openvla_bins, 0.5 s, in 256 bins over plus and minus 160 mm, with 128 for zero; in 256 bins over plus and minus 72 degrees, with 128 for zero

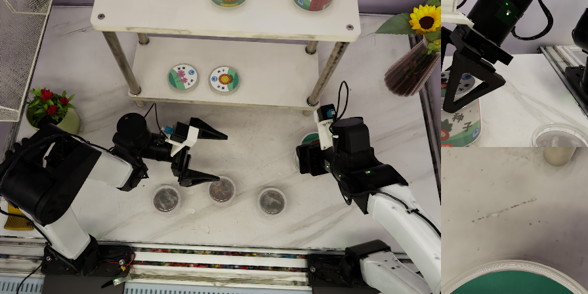R 230 0 843, -14 -26 95, 97 -22 8, 83. L -6 22 759, 98 17 -7, -18 91 -37, 91. Camera 868, 0 -36 -93

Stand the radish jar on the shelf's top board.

120 108 59 128 129 128 118 128 128 128 128 128 128 255
